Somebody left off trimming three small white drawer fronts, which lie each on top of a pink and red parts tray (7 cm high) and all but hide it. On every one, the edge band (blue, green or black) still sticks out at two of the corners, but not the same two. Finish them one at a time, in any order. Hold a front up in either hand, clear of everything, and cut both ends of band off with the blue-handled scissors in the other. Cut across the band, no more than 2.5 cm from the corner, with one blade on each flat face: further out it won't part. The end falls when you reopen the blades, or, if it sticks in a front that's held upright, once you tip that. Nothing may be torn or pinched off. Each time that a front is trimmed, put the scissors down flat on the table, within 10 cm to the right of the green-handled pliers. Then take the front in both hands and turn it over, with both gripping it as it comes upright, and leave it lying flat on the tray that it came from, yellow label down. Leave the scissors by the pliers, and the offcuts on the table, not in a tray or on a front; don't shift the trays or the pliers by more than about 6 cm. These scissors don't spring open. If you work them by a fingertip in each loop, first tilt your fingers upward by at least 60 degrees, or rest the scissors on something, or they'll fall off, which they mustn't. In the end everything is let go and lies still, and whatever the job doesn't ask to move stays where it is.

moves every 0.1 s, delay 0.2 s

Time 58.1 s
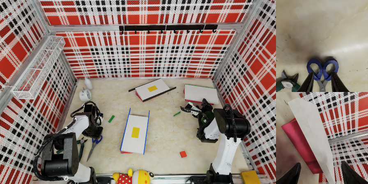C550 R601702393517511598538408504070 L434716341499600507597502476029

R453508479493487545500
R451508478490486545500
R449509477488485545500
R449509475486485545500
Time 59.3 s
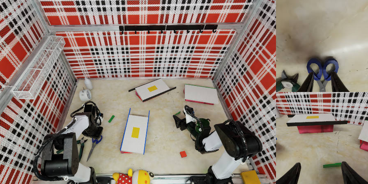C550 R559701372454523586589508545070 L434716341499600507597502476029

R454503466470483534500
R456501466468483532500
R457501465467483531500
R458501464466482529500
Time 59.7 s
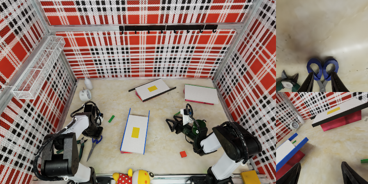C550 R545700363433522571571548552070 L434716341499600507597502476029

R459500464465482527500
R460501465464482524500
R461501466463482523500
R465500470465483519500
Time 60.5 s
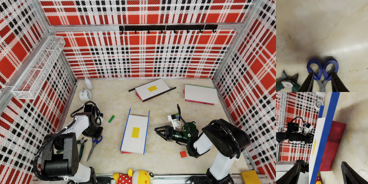C550 R522700342406517530523596517070 L434716341499600507597502476029

R486500489485492505500
R491500494490495503500
R494501497494497502500
R496502499496498501500
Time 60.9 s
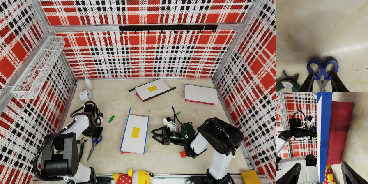C550 R517700338403514519515599500070 L434716341499600507597502476029

R497502499
R497502499
R497502500
R497502500
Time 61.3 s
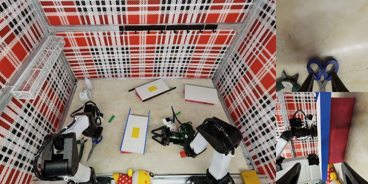C550 R517700337403514518513599497070 L434716341499600507597502476029

R498502500
R499502500
R500502500
hold
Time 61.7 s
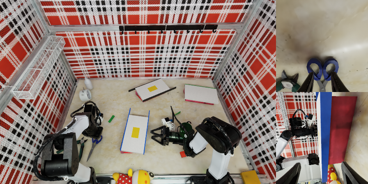C550 R516700337402513516513599496070 L434716341499600507597502476029

hold
L500501502
L499502504
L499505503498499500500
L499506501498499499500
L500505500
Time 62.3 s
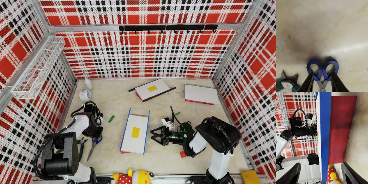C550 R516700337402513516513599496070 L434716341500600506597502476029

L500505499498500500500
L500507497497500500500
L501508497496500500500
L501508496496500500500
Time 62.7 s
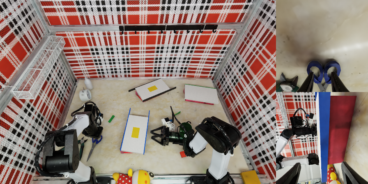C550 R516700337402514516513599496070 L434718342500600504597501477029

L501508496496500500500
L501507497497500500500
L501507497496500500500
L501507496496500499500
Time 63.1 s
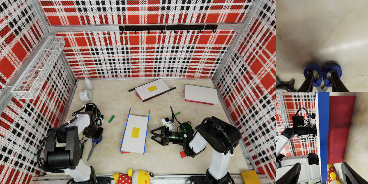C550 R516700337402514516513599496070 L434720340500600500597500477029

L501507496496500499500
L502508494496500500500
L500500500500500500500
hold
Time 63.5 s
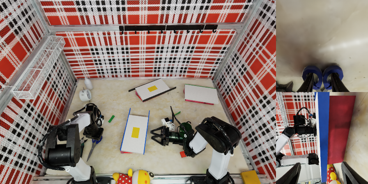C550 R516700337402514516513599496070 L434722340500600497597499477029

L500499500
hold
L500499500500500500471
L500501499500500500471
L501502500500500500483
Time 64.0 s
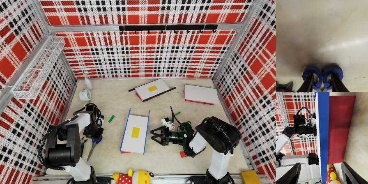C550 R516700337402514516513599496070 L434721340500600497597499477023

L501502498499500500484
L501502497499500500484
L501505496
L501506496
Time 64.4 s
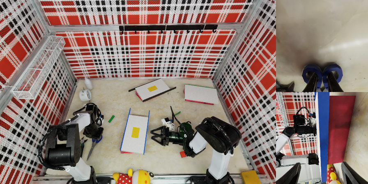C550 R516700337402514516513599496070 L433721341500600498597500477017

L501506495
L501508495
L501509495
L501509495
L500500500500500500490
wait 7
R497501501 L500493500
R493502502 L500486500
R486504504501500501500 L500472501501500500490
R481507506 L501460500502500500490
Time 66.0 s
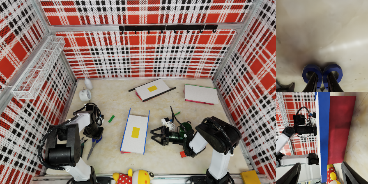C550 R516700337402514516513599496070 L433721342500600499597500477017

R478504507500501502500 L503452504509500499490
R478498508501502503500 L505450507514499499490
R480495507501503504500 L508452512520499498490
R483495506500503503500 L511453518525499497490
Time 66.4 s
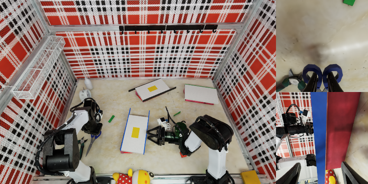C550 R509703338402514514513599497070 L433709345499600508597503477017

R487497505499503503500 L512452523529499496490
R490497505499503502500 L514451528532499495490
R494499504499503502482 L515452528533499494490
R497499503499502501482 L515453528533500494490
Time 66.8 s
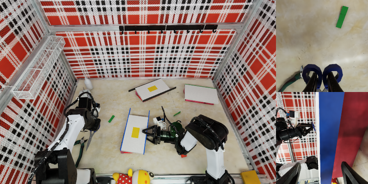C550 R504702339402512514512599498070 L434696350499595530598508480017

R499499503499502501472 L515451528534500494490
R499498502499502501482 L515446530536501494490
R499498502499502501475 L515441529538501494490
R499498502499502501484 L514437529539501493490
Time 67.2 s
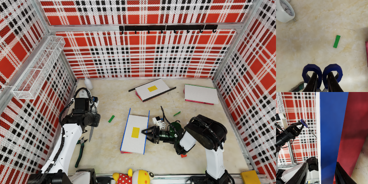C550 R503701340402511515511599498040 L436682356501582557598510484017

R499497501499501501471 L514432527540502493490
R499496500500500501479 L514428526541502493490
R500498499500500500484 L514424523542503493490
R500498500501500500484 L514419520542503493490
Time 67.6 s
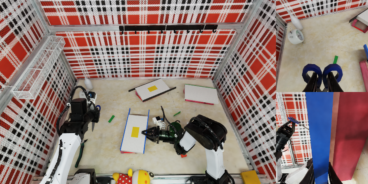C550 R503701340402511516511599497016 L439668362503560580599511488017

R500493500501500500484 L513415515543503493490
R500489499 L513411510544503493490
R500480499 L512409504545503493490
R499471499 L511406499545503493490
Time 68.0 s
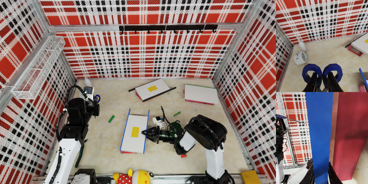C550 R503701340402511516511599496016 L441652368505532595599510491017

R497462502505499501490 L510404493546503493490
R494457505508499502490 L509402488546503492490
R487449511515498503490 L508404482546504492490
R481442516521497504490 L507407478546503492490
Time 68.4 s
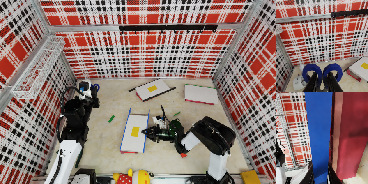C550 R503697340403516516515599491016 L444629370508494599599508492017

R476436520527497504490 L506409473545503492490
R475434522530497503490 L505410467545504492490
R476433521531497502490 L503410461546504492490
R477432520532497502490 L502408455547503492490
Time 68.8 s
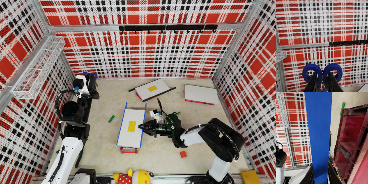C550 R497688345402515516516599503016 L445613369509465593600506492017

R479431517532497502490 L503409450549504492490
R480430516531497502490 L502413446549504491490
R482428514531497502490 L501428449543504492490
R483426513531497502490 L500442452536503493490
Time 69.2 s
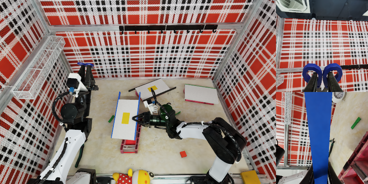C550 R489678352402515516519595524016 L446594365508435576600503492016

R485425512531497502490 L499459457527503495490
R486425510531498502490 L499471463520502496490
R487427509530498502490 L500480470515502497514
R487429508530498502490 L501484476512502498510
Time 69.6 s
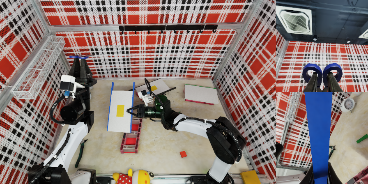C550 R483666357403516516522587544016 L446580357505416554600501491016

R488431508529498502490 L501486479510502499509
R489434508528498502490 L501488482508502499500
R489439508527499501490 L501489483507502499505
R489444508526499500490 L501489484507502499505
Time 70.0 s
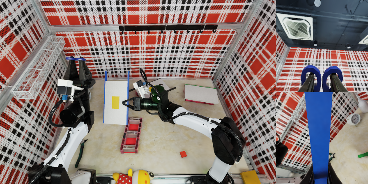C550 R478651360403514518522575562016 L445577353504412547600500491027

R491449503523499501490 L501490485507502499513
R493450499521498502490 L501490485507502499511
R497453492517498504490 L501490486506502499517
R498455487515497506490 L501491487505502499512
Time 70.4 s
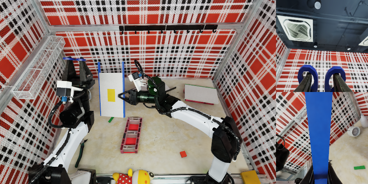C550 R474641363403515519524562574016 L445577352504411545600500491038

R500458487513497507490 L502492488505502500518
R502457487512497508490 L502492489505502500512
R504455490511498508490 L502492489505502500507
R505454492511499509490 L502492490504502500500
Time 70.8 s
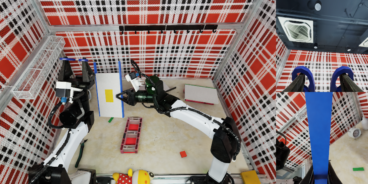C550 R472640361403517517524558578016 L445576351503410544600499491061

R505453493511499509490 L502493490504502500500
R505451493512499510490 L502494491503502500500
R505451493512499510490 L502495493
R505451493512498510490 L502497495
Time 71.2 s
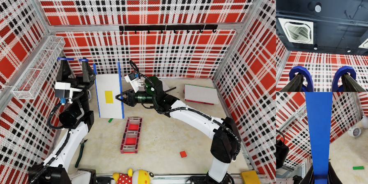C550 R472641360403518517525558578016 L445575350503409542600499491065

R505452494511499510490 L502497496
R505456493510499510490 L502498496
R505464494508499508490 L501499497
R503477496505499506490 L501499498
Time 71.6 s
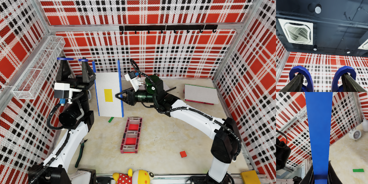C550 R472636360403515518523555580016 L445575349503409541599499489065

R500493499502499502490
R498507501 L500501502
R498514503497500497490 L500501503
R498515504497500497490 L500501502
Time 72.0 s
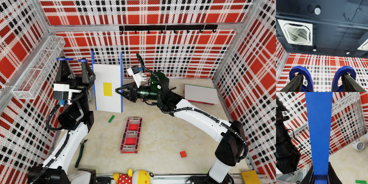C550 R474625358402504517517550585016 L445574348504408540599500489065

R498515503497500497490 L500501503
R498514503497500497490 L500501502
R498514504497501497490 L500501502
R498514504497501497490 L500501502
R498513504497501497490 L500501502
R498513504497500497490 L500501502
R498512503497500498490 L500501502
R499508502
R499503500
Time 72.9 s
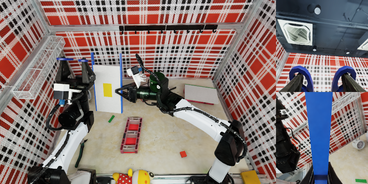C550 R473627358402506517518551584016 L446574348504409540599500489065

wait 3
R499495498501500501490
R498490497502499502490
R496482492503499503490
R495474487504498505490
R494469483505497506490
R496464482506497506490
